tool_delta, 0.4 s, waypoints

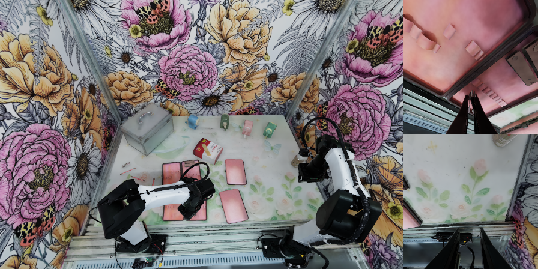R 470 731 359, 0 100 0, 100 0 -2, 33. L -31 862 262, -1 100 0, 70 0 71, 9. Camera 885, 2 76 64, 100 -2 0

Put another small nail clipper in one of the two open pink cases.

R500500500500500500499 L500500493499500499515
